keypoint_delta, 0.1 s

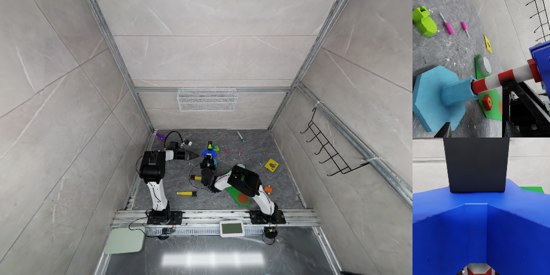R 24 774 479, 14 -1 99, 99 1 -14, 32. L -68 798 496, 97 20 9, 22 -86 -45, 48. Camera 910, 0 76 65, 100 0 0

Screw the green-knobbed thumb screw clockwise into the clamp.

R500502506497501501506500499 L500500500500500500500500500
